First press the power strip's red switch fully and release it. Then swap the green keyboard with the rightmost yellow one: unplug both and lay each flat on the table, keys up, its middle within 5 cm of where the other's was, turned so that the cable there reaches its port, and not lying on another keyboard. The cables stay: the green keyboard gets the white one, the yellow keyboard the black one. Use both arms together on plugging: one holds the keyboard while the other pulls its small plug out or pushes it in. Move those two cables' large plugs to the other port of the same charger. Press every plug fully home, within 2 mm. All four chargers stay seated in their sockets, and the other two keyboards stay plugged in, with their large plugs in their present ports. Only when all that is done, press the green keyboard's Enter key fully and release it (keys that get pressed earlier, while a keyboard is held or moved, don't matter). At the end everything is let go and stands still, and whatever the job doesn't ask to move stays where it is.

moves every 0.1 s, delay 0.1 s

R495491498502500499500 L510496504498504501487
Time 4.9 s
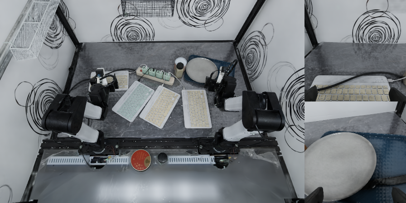C563 R594694382504542591599508492092 L438678381494517598600503506092

R491483496504501498500 L519491508495509501487
R476478489504499497490 L532497514488515503474
R466478484503499496490 L541504518483519504481
R450489476498496496485 L551517515477524504471
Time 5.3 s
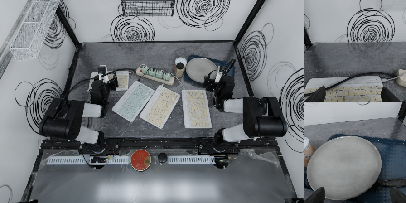C563 R588689380501539592600506496086 L444675384501521598600504498067

R440500472493495495490 L556526510473528504481
R431511467488493494484 L555526507472528505471
R427515466486493493488 L552525507472526506480
R424506468488492494483 L547526506473523506474
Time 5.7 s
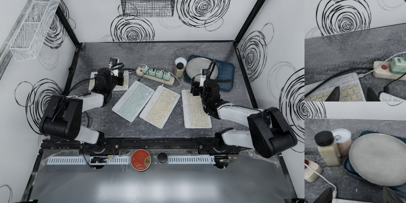C563 R563688371488543589599501513066 L459678390523540589596505473030

R421495470491491496489 L542527506475521507484
R420494469493490498485 L537523513482516506488
R418496467494489499491 L535516521490512504500
R414497464496488502488 L530521521493508503495
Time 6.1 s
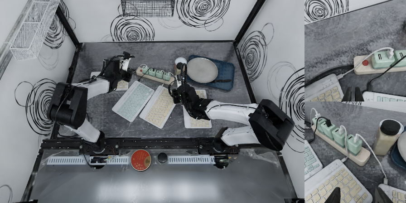C563 R532687360472552581594499533046 L472683396535559573589503455003

R409495463498486504493 L526526519493505502500
R411500460499485504491 L520528514493503502500
R415506458499485502495 L516526512493502502500
R422511458499485499494 L510513508496501501500
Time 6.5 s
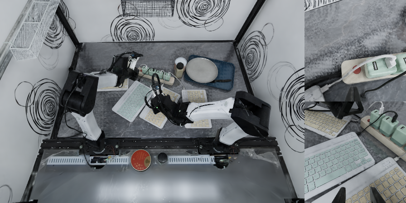C563 R502689345455555570585501553034 L480693401537566566586501450000

R425512460500485499500 L505503507
R428510468500486500495 L503498504
R430510475501487500500 L502496505
R435511490501489500500 L502496505
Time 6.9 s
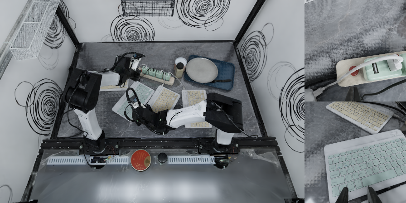C563 R478695332445558561574500567027 L481696402537568564586501449000

R440511502501491500500 L502496505
R452510515501494500500 L502498504
R460510521500496500500 L501501501
R473510524 L501503499
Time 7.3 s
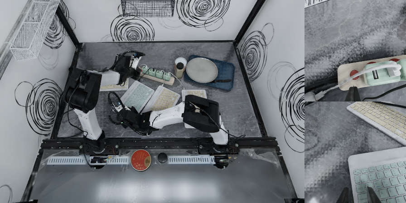C563 R460699332440558556568500573027 L482694403537567565586501449000

R480511522500499498500 L500502499
R488509512500498497500
R492506504500498498500
R496503500
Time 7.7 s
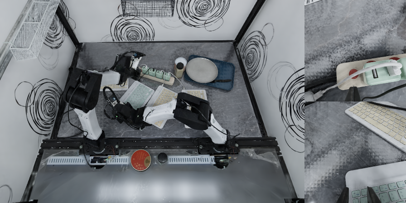C563 R454702339440558555568500573027 L482695403537567564586501449000

R497502500
R497502501
R497502501
R497502501
R498502501
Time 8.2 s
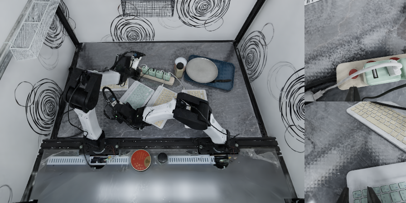C563 R454702339440558555567499574027 L482695403537567564586501449000

hold
hold
hold
hold
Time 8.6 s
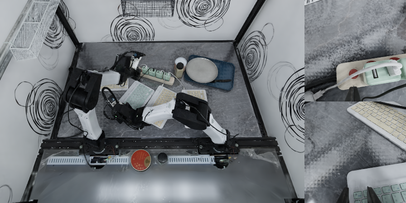C563 R453703339440559555567499574027 L482695403537567564586501449000

L504502508501500500500
L507504516502499499500
L509508520
L510511519
L507512513
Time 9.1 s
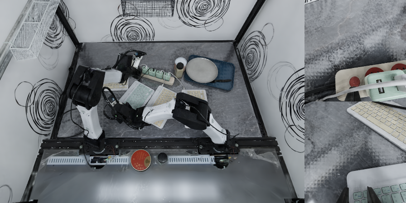C563 R453703339440559555567499574027 L484698407537568564586500450000

L505513508501500500500
L500518497497500501500
L497524488493500503500
L493534479488500505500
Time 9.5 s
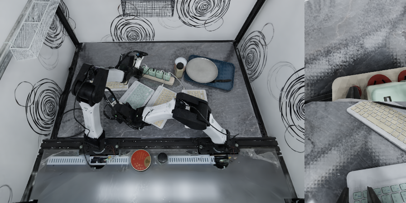C563 R453703339440559555567499574027 L485701409537567564586500450000

L490544472484499506500
L487554464480499508500
L484564457476499510500
L484562458476499510500
L485561458476499509500
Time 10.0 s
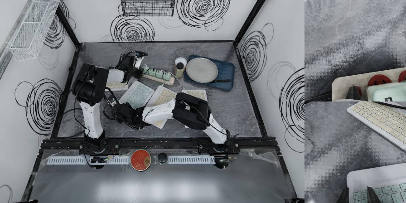C563 R453703339440559555567499574027 L485701409537567564587500450000

L489547468482500507500
L493533478488500505500
L497520487493500503500
L500507497498500501500
L500508496
L500509495
L499511494497500501500
L499511494497500501500
L499511494497500501500
L499511494497500501500
L499511494497500501500
L499510494497500501500
L499510494497500501500
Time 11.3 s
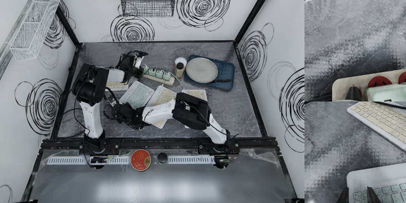C563 R453703339440559555567499574027 L485701410537567564587500450000

L499510494497501501500
L499510494497501501500
L498510494497501501500
L498509494497500502500
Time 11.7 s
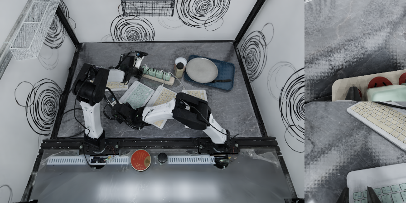C563 R453703339440559555567499574027 L485701410537567565587500450000

L498508494497500502500
L498508494496500502500
L498508494496501501500
L499507494496501501500
L499507495497500501500
L498507495497500501500
L498507495497500501500
L498507495497500501500
L498506496497500501500
L498506496497500501500
L498506496497500501500
L499506496497500501500
L498506496497500501500
L498506496497500501500
R493501506501500503500 L499499497499500501500
R486502512501500505500 L499491497500500500500
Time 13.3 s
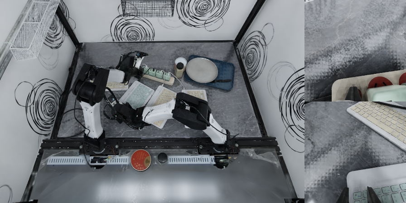C563 R453703339440559555567499574027 L485701410537566565587501450000

R483507516501501505500 L498482497502500499500
R484510516501500505500 L498474497503500499500
R490511509501500503500 L497457497508500497500
R495511503500499501500 L498440501514500495500
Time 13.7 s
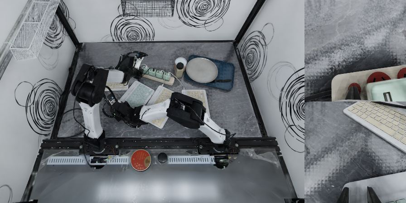C563 R450707344440557556568500573027 L484701408536568563587500450000

R499510498499498499500 L497443499516501494514
R501511497499498497500 L498445500518502494508
R502511497499498497500 L500458497517504494512
R502511497499498497500 L501467494515505495505
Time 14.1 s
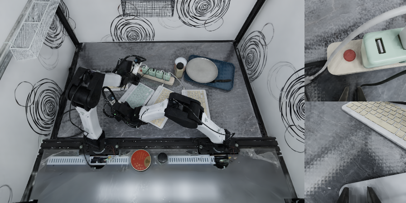C563 R450710344440557556568500573027 L480705396534575556587498450010

R502510497499498497500 L502472496514505496511
R502511497499499497500 L502477499512504497507
R502511497499499497500 L503476505511503497500
R502510497499499497500 L503475511510502497500
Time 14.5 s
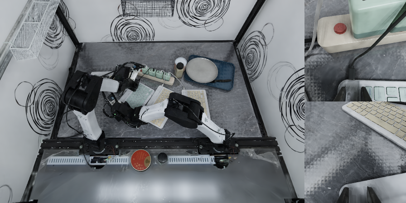C563 R450710344440557556568500573027 L479707389536575555585499447020

R503510497499499497500 L503475512509501496500
R503510497499499497500 L504475512509501496500
R503510497499499497500 L504475512509501496500
R504510498499499497500 L504475512509501496500
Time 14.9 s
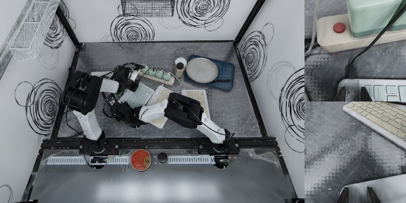C563 R449710344440557556568500573026 L479707389536575556584500446020

R504509498499500497500 L504476512509500496500
R504509498499500497500 L504477513509500496500
R504509498499500497500 L504477514509500496500
R504509499499500497500 L504477516509500497500
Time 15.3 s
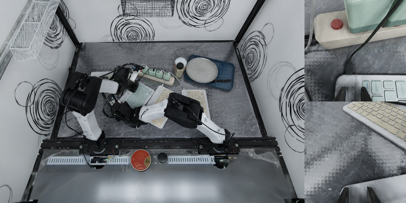C563 R449710344440557556568500573026 L479707387537575555584499445020

R504509499499500497500 L504479516509499497500
R504509499499500497500 L503483515508499498500
R504509499499500497500 L503487513506499498500
R504509499499500497500 L502490510504499499500
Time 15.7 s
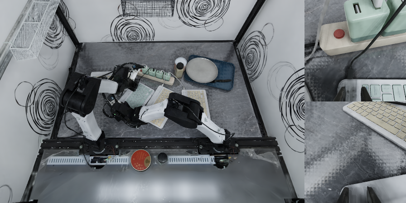C563 R449710344440557556568500573026 L479704389538572558584500445020

R504509499499500497500 L501492507503499499500
R504509498499500497500 L500496504
R504509498499500497500
R504509499499500497500
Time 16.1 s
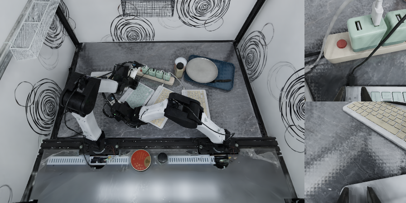C563 R449710344440557556568500573026 L480702391539570560584501445020

R504509499499500497500
R504509499499500497500
R504509499499500497500 L502503506501500500500
R504509499499500497500 L504506513503500499500
R504509499499500497500 L506512514
R504509499499500497500 L505521512500500500500
R504509499499500497500 L503529504496500501500
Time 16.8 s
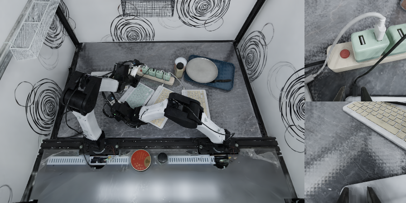C563 R449710344440557556568500573026 L481701395540566563584502445020

R504509499499500497500 L503529501495500502500
R504509499499500497500 L502522500496500501500
R504509499499500497500 L502517499496500501500
R504509499499500497500 L502513498497500501500
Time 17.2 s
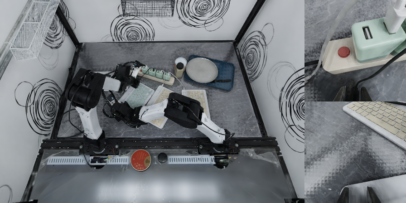C563 R449710344440557556568500573026 L481705396539568562584502446020

R504509499499500497500 L502513498497500501500
R504509498499500497500 L501515496496500501500
R504509498499500497500 L501515495496500501500
R511521496497499493500 L502513496497500500479
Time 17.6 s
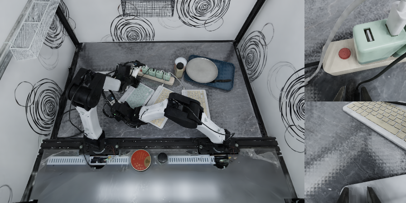C563 R449710344440557556568500573026 L481706397539568562584502446020

R518533493495499488500 L501508497498500500479
R525544490494499484500 L500504498499500500492
R532556487492498480500 L500504497
R538566485491498476500 L503498502501501500500
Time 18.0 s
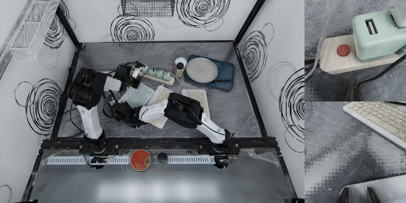C563 R449710344440557556568500573026 L481708397538569562584501446000

R545578483489498472500 L506492508503501498500
R540577475488495473500 L509486514506501497500
R536576469487493475500 L511482517508501497500
R532575464486491476500 L513477519509501496500
R529575458485489476500 L514475520510502496500
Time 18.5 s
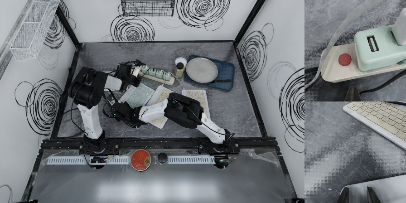C563 R449710344440557556568500573026 L483706400539566564584502446000

R532568474488494477500 L505495504501501500500
R535561490492499478500 L495517488491499504500
R527546493494499484500 L493520484490499504500
R518532495495499489500 L494517486491500503500
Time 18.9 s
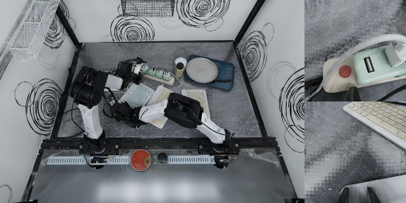C563 R449710344440557556568500573026 L484704402540565565584502446000

R510518497497500494500 L497511490494500502500
R501503499499500499500 L498508492496500502500
R502504498 L499506493497500501500
R503506498 L498505494
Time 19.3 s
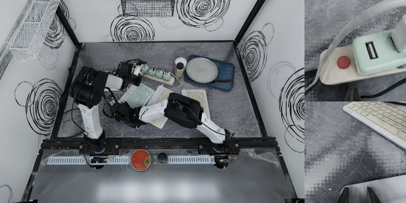C563 R449710344440557556568500573026 L483706400539568562584501446000

R503506499 L499504495
R503506499 L499504495
R503506499 L499503496
R503506498 L500501498
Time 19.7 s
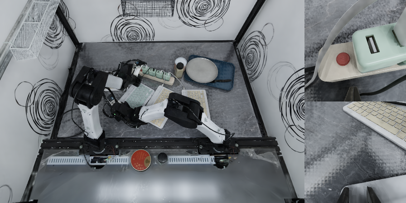C563 R449710344440557556568500573026 L483707399538570561584501447000

R503506498 L500499499
R503506498 L500499500
R503506499
R503506499
R503506499
R503506498
R503506498
R503506498 L500499500500500500521
R503506499 L500498500500500500521
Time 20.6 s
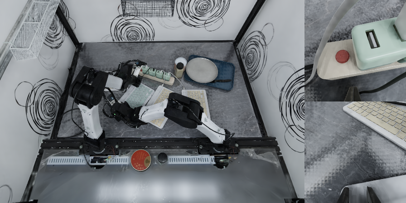C563 R449710344440557556568500573026 L483708399538570561585501447002

R503506499 L499492497501500500516
R503506499 L501486494502502498500
R503506498 L499490489501502499500
R503506498 L498496487499502499500
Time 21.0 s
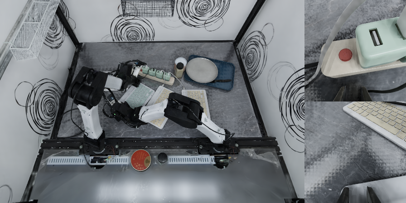C563 R449710344439557556568500573026 L482707398537570561585502447020

R503506499 L499497492
R503506499 L501494498
R503505499 L501491501
R502505498 L501492501
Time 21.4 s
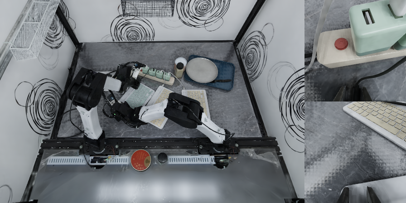C563 R449710344439557556568500573026 L481708395537571560585500447020

R502505499 L501491501
R502504499 L501492501
R502504499 L501492501
R502504498 L501493502
R502504498 L500496502
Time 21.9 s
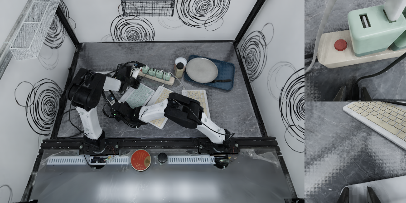C563 R449710344440557556568500573026 L482707395538571560584500446020

R502504499 L500499501
R502504499
R502504499
R502504499
R502504499 L501500503502500500500
R502504499 L502501504503501499500
R502504499 L502503504503501499500
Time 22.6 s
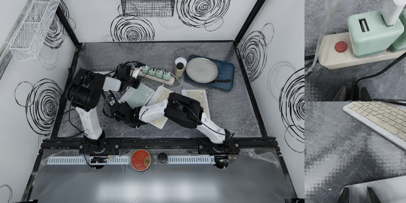C563 R449710344440557556568500573026 L482706395538570560584500446020

R502504499 L502506504
R502504499 L503510502501501500500
R502504499 L502515500499501501500
R502504499 L501516499
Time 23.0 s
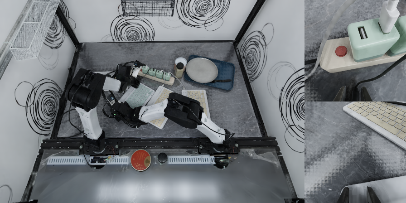C563 R449710344440557556568500573026 L482705396540568562584500446020

R502504498 L500516498
R502504498 L500513499
R502504499 L500512499
R502504499 L501511500
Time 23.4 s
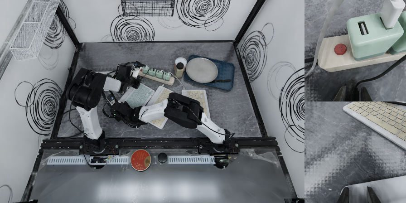C563 R449710344440557556568500573026 L482706396539568561584500446020

R502504499 L501511499
R502504499 L500510499
R502504499 L501505500
R502504499 L500503500
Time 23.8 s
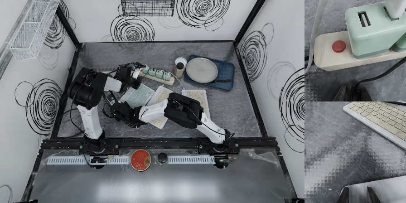C563 R449710344440557556568500573026 L482708396539569561584500445020

R502504499 L500503499
R502504499 L500502499
R502504498 L500502499
R502504499 L500502499
R502504499 L500502499
R502504499 L500502499
R502504498 L500502499
R502504499 L500502499
R502504499 L500502499
R502504499 L500502498
R502504499 L501502498
R502504499 L501502498499500501479
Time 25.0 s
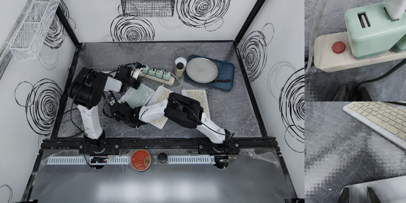C563 R449710344440557556568500573026 L482708396539569561584501445020

R502504499 L501502498499500501479
R502504499 L498502499499499501492
R502504499 L498502499499500500492
R502504498 L498502499499500500492
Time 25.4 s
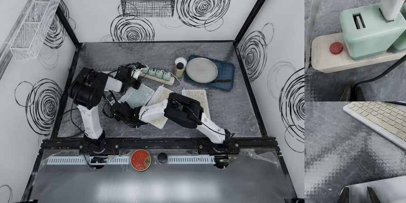C563 R449710344440557556568500573026 L483708396540569561583501445008

R502504498 L498502499
R502504499 L499502499
R502504499 L499502499
R502504499 L499502498
R502504499 L499502499
R502504499 L499502498
R502504499 L500502498
R502504499 L500502498
R502504499 L500502498
R502504499 L500502498
R502504498 L500501498
R502504499 L500502498
R502504499 L500502498
R502504499 L500501498
R502504498 L500501498
R509517496498499494500 L500501499
R516529493496499490500 L500501499
R523541490494498485500 L500501499
R530553487493498481500
R537565485491498476500 L503495504502500499492
R544577482489497472500 L506489510504500498492
R540576476488495473500 L508483516506500497492
R536575469487492475500 L511477522509500496492
R532574463486490476500 L514471526511500495492
R528573459485488477500 L516465531514500494492
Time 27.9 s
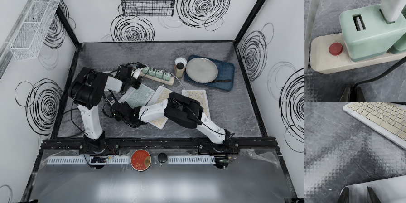C563 R449710344440557556568500573026 L483708396540569560583501445008

R531566475489494478500 L510480520507500497492
R535560491493499479500 L502496506500499501492
R527545493495499484500 L500495503
R518531495496499489500 L500495503
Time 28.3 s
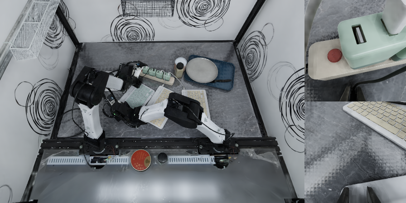C563 R449710344440557556568500573026 L484709398540570560583500444008

R509517497498499494500 L500494504
R501502500500500500500 L500494504
R502503499 L500494504
R502504499 L500494504
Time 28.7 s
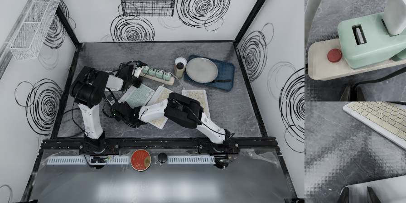C563 R449710344440557556568500573026 L485709398540570559583500444008

R502504499 L500494504
R502504500 L500494504
R502504499 L500495503
R502504499 L500495503
R502504499 L500494504
R502504500 L500494503
R502504499 L500495503
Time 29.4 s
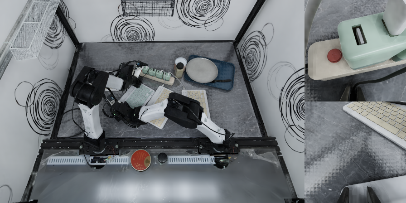C563 R449710344440557556568500573026 L485709398540570559583500444008

R502504499 L500495503
R502504499 L500495503
R502504500 L500495503
R502504499 L501495503
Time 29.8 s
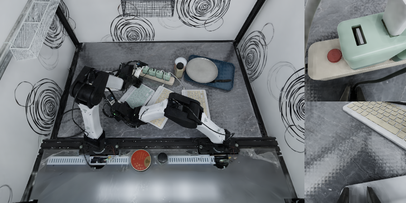C563 R449710344440557556568500573026 L485709398539571559583500444008

R502504499 L501495503
R500496500500500500500 L499496504
R498488501501500502500 L498496506502499498492
R500472495502500504500 L496498506
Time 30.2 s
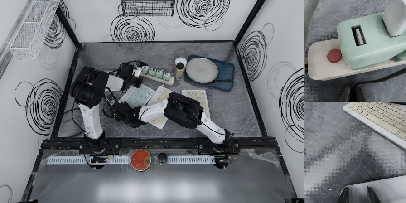C563 R449710344440557556568500573026 L485709398539571559583501444008

R503456489503501506500 L494500507502499499492
R511447481503502507500 L495500507502499499514
R516438472504502509500 L495500507
R520431467505503512500 L495500507502499499511
R520421470506505516500 L496498508503499499500
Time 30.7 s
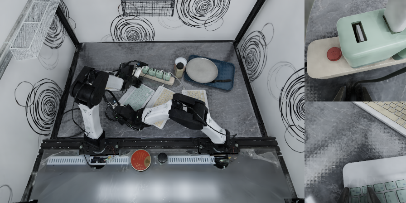C563 R457710336443563553566497575026 L484709397539571558583500444021

R527416483506511519500 L495493507503499499500
R532412496507516521500 L495487505503499499500
R542417514506522521500 L496467502506500498500
R551425526505527520500 L497446499509501497500
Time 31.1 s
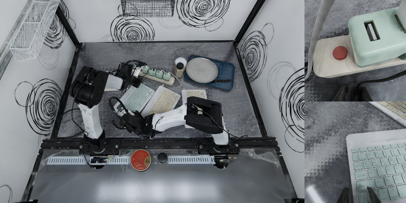C563 R470703326447565554569496573026 L483709398538572559584500446021

R558432535504530518500 L491440490507501498500
R564437540503532517500 L486442482504501499500
R569441545503533517500 L479470467490502506508
R573445545503532516500 L474497455477503511508
